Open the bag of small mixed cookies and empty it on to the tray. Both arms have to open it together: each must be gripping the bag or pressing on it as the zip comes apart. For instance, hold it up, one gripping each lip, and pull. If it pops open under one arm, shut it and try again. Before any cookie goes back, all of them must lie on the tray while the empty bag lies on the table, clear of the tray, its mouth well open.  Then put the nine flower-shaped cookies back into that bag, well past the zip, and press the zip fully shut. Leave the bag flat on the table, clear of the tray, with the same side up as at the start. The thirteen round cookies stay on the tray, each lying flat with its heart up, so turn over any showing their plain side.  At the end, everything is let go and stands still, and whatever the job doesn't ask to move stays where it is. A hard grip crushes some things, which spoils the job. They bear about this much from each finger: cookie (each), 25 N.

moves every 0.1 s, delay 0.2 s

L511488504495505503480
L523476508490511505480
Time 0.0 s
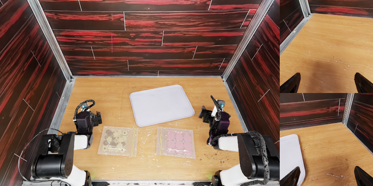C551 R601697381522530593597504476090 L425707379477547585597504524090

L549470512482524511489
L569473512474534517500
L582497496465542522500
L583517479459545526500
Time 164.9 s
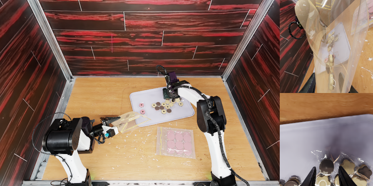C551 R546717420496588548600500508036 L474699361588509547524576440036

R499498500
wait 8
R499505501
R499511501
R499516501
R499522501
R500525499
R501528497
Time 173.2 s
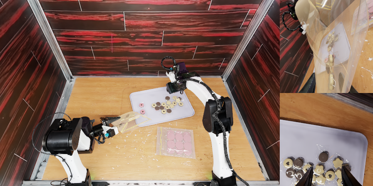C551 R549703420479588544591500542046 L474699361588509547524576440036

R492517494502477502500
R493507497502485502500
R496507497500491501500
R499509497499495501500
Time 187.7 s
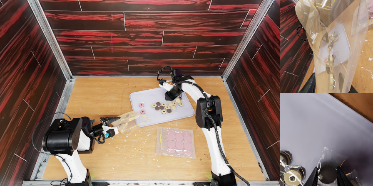C551 R545723418474593524571501570029 L474699361588509547524576440036

R500503500
R500503500
R500503500
R500503500
R500502501
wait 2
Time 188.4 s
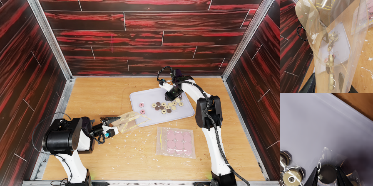C551 R545723418474594524571501570029 L474699361588509547524576440036

hold
R500489501
R500478501
R500468499
R500462497
R503468492498502500500
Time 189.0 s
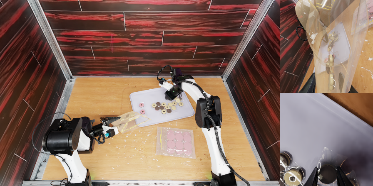C551 R545721420474593525571501570029 L474699361588509547524576440036

R506476488497505499500
R511482481496510499500
R514478478497515499500
R518472477500518498500
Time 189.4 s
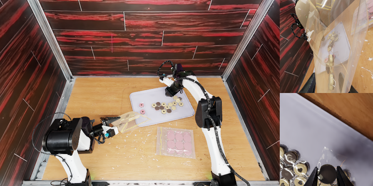C551 R545715420474593525573502569029 L474699361588509547524576440036

R517466483505520499500
R518468484508521499500
R519474483508521499500
R520480481508521499500
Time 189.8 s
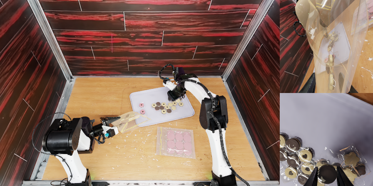C551 R550715410480596522583505556029 L474699361588509547524576440036

R521482480508522500500
R520484481508521500500
R518485483509519500500
R514491490509515500500
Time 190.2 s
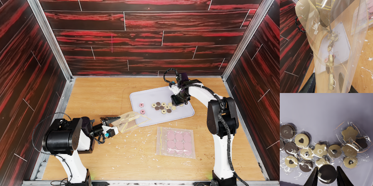C551 R555715400486596525592503539029 L474699361588509547524576440036

R511497495509511500500
R507500502508507500500
R505501504508505499500
R503501506507503499500
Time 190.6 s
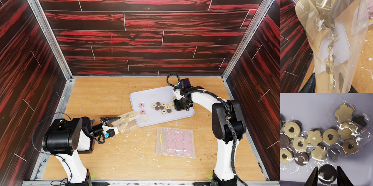C551 R559719394489595528596503527029 L474699361588509547524576440036

R503505505506502499500
R504506504505501499500
R504509502504501499500
R504506501503501498500
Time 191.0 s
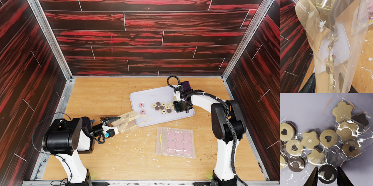C551 R559722395489594532597503524029 L474699361588509547524576440036

R504504500
R505505497500501498514
R505505496499501497513
R505505496499501497508
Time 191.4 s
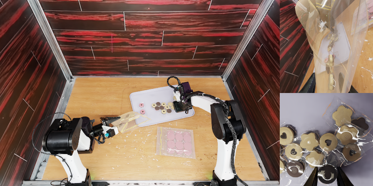C551 R559722397489593535597503524031 L474699361588509547524576440036

R504504495
R505504495
R505504495
R505494495
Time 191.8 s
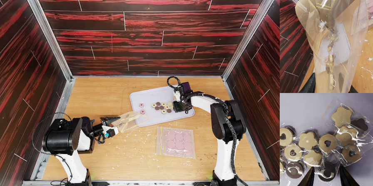C551 R559722397489593536597502524041 L474699361588509547524576440036

R505484495
R505474495498501498500
R504464496
R500451510503497500505
R496439525508494503505
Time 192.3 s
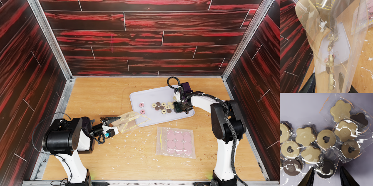C551 R560723396491594533597501523041 L474699361588509547524576440036

R494455546513488505500
R494480557515483506500
R497498549512483505500
R496505538509484504500
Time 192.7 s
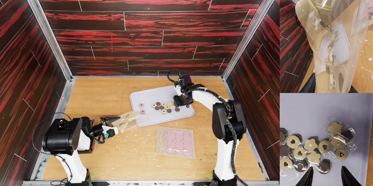C551 R559712403489592538596500527045 L474699361588509547524576440036

R492495523507488504500
R489479520509491504500
R489474517509493504500
R491478514507495504500
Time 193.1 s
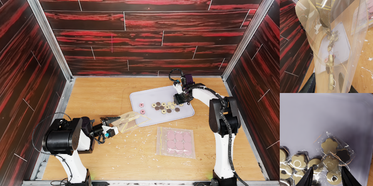C551 R561719411485591538593500537045 L474699361588509547524576440036

R492479512506495504500
R493480512506496503500
R494483509505497503500
R497489505503498502500
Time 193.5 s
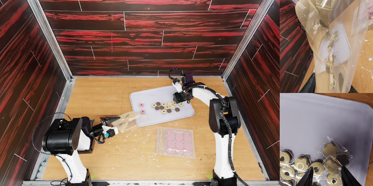C551 R560716413482590541592501539045 L474699361588509547524576440036

R499493502
R500494501
R501494501
R501495501
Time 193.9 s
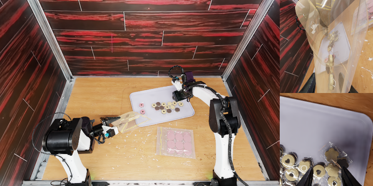C551 R558714415479588542591501542045 L474699361588509547524576440036

R501495501
R501495501
R501496501
R501496501
R500496501
R500496500
R500496500
R500498500
hold
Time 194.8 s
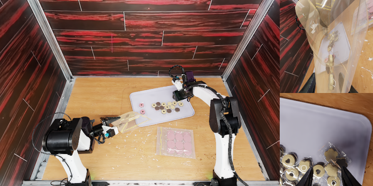C551 R558713415479588543591501542045 L474699361588509547524576440036

R500502500
R500502500
R500502500
R500502500
R500502500
R500502500
R500502500
R500502499
R500503499
R500503499
R498508510
R496513522499501499500
R495518527
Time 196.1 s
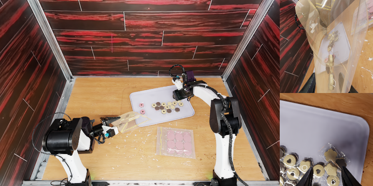C551 R558712415479587544591501542045 L474699361588509547524576440036

R496529522496502499500
R499536506493502499500
R500536497493502499500
R501534494494501499500
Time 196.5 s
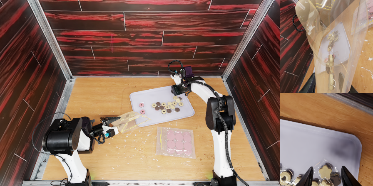C551 R557711425479585549591499541045 L474699361588509547524576440036

R501534494495501499500
R501536494495501499500
R500538493495501499500
R502533489495501499500
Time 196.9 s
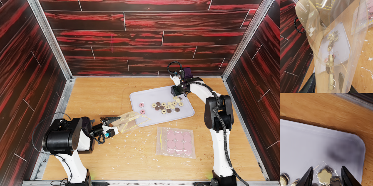C551 R557715426479585548591499541045 L474699361588509547524576440036

R504527487495501500500
R504522488495501500500
R503515489497501500500
R502510490
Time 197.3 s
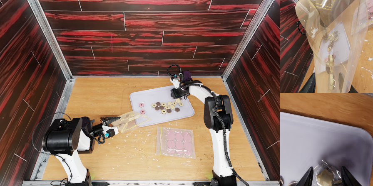C551 R557720424480587545591500540045 L474699361588509547524576440036

R503509488
R502506491499501500495
R502505494499500500495
R501505495499500500494
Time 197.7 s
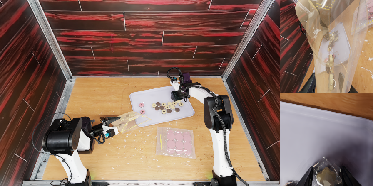C551 R558723422480588544591500540045 L474699361588509547524576440036

R501505494499500500494
R502505495499500500494
R502505494499501500494
R502505494498501500494
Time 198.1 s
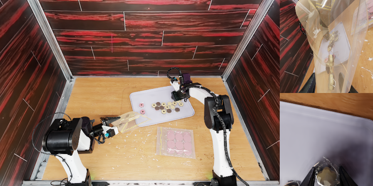C551 R558723422480587545591500541037 L474699361588509547524576440036

R502505494498501500494
R502505494498501500494
R502505494498501500494
R502505495498501500495
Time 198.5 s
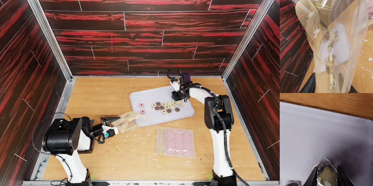C551 R558723422479587545591500541030 L474699361588509547524576440036

R502505496497500499495
R502505496498500499507
R501504496
R501504496
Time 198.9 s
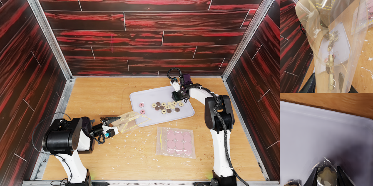C551 R558723422479587546592500540029 L474699361588509547524576440036

R501504496
R501504496
R501504496
R501504496
R501504497
R501503498
R500503498
R500503498
R500503498
R500503498
R500503498
R501503498
R500503499
R500503499
R500502499
R500503499
R500491499
R500480499
R500469499
R500458501
R497446495503500501500
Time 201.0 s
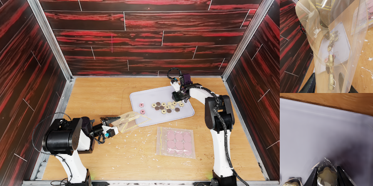C551 R558723420480588543592501540029 L474699361588509547524576440036

R494435490507500502500
R487427469509499503500
R482427447510498503500
R477432429508498503500
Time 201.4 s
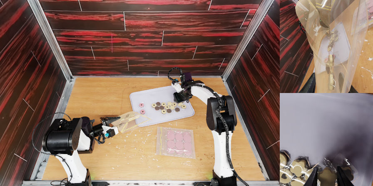C551 R560720413482593533592503540029 L474699361588509547524576440036

R471436425508498504500
R470435426508498504500
R472435425507499504500
R461436429505500504500
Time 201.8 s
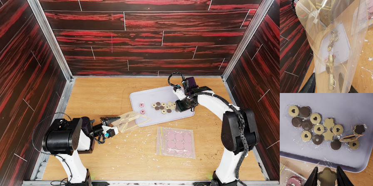C551 R555703383482594530590504543029 L474699361588509547524576440036

R449439431503501504500
R428447445501501504500
R413452459499503504500
R401454479500505505500
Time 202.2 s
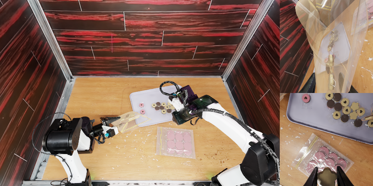C551 R543687356480594528587504549029 L474699361588509547524576440036

R396461488499506505500
R411470493499507505500
R426473494500507505500
R457478498502507505500
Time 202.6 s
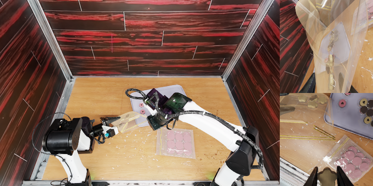C551 R511677345480595522585506553029 L474699361588509547524576440036

R477480502503506506500
R490485503504504506500
R490485506505503507500
R486484508506502508500
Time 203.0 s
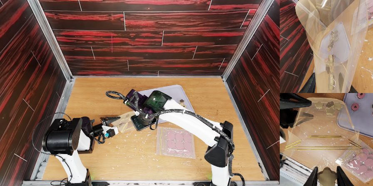C551 R500675342483597519587506549029 L474699361588509547524576440036

R486484508506502508500
R486484507506501508500
R487486506505500507500
R490490503503500505500
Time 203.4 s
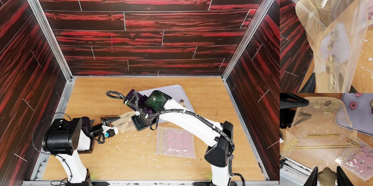C551 R500674343483596521588506547029 L474699361588509547524576440036

R494493501502499504500
R497496500
hold
R502500498
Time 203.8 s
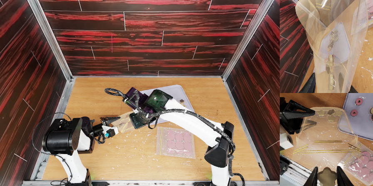C551 R497671344478595524588509547029 L474699361588509547524576440036

R502500498
R502500498
R502500498
R502500498
R502501498
R501501499
hold
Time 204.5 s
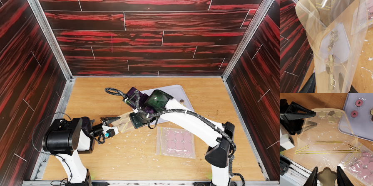C551 R496671345477594525588509547029 L474699361588509547524576440036

hold
hold
R496511507
R492521514499499500500
R488528519
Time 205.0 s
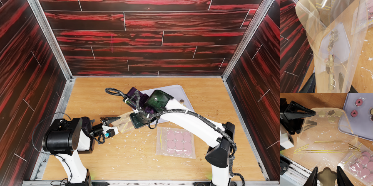C551 R497671344477594524588509547029 L474699361588509547524576440036

R485532521
R486533521
R489531519
R492523513499500499514
